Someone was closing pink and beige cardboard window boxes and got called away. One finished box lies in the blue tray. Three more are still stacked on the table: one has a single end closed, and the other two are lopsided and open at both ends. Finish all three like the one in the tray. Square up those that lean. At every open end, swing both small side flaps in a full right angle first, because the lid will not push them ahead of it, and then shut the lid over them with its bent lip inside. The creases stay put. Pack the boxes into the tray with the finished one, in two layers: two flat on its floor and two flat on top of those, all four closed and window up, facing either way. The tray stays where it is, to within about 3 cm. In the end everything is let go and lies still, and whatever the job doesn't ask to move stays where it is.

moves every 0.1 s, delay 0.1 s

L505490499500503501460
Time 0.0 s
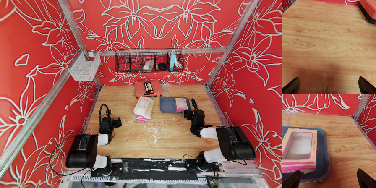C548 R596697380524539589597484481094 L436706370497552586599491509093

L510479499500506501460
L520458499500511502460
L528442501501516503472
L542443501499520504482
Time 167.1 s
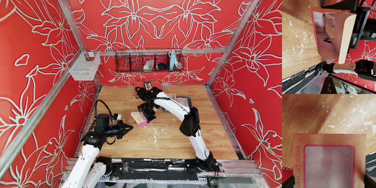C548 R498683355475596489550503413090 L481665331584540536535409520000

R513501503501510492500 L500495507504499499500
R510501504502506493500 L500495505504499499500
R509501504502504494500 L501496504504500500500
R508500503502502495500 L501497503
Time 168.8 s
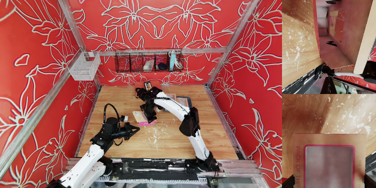C548 R502683356482598492542500409090 L492674332587535535531406516000

L497495523502496497500
L496492521503497497500
L500492517502500497500
L502491515503501497500
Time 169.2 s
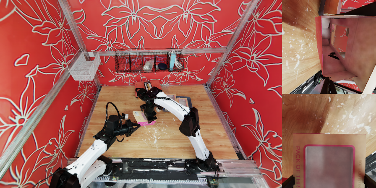C548 R502683356482598492543500410090 L491677339585536538530407520000

L503488512504502497500
L504487510505502497500
L504488510505502498500
L505490510504501498500
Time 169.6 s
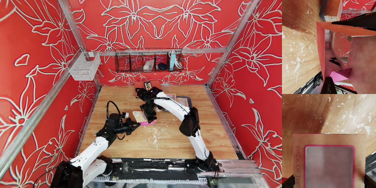C548 R502683356482598492543500410090 L492678342586535538530407520000

L505491510504501498500
L506492509504501498500
L506491507504501498500
L504490505504501498500
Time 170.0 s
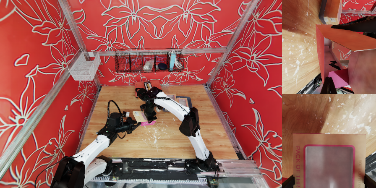C548 R502683356482598492543501410090 L493679344586535538530406519000

L503490504503500498500
L503490503
L502491503
L502492503
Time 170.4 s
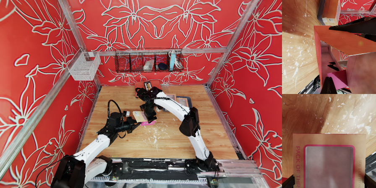C548 R502683356482598492543501410090 L493678345586534539529406517000

L502492503
L501494502
L501497501
hold
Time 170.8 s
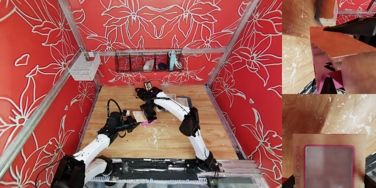C548 R502683356482598492543501410090 L493676345586532539528405516000

hold
hold
L487493501501500497500
L473486503503500493500
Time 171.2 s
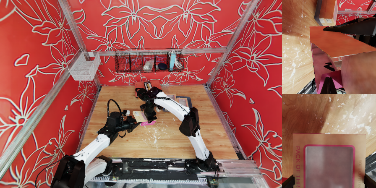C548 R502683356482598492543501410090 L493676345587532539528405516000

L470483502504501492500
L470486505504503494500
L474491508502506497500
L471493515501506498500
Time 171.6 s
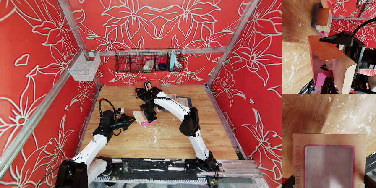C548 R502683356482598492543501410090 L483671350586525544521403514000

L478498522501506499500
L487505525500507499500
L495508517499507500500
L508507509500505500500
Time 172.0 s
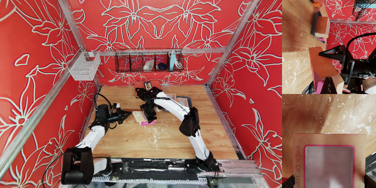C548 R502683356482598492543501410090 L476670360587524543520403514000

L518504502502504500500
L518504497502503499500
L512505495
L504506493
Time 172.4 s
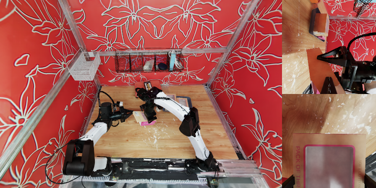C548 R502683356482598492543501410090 L481670362589523538520403511000

L502508490497498500500
L503508487
L505506486
L506507487
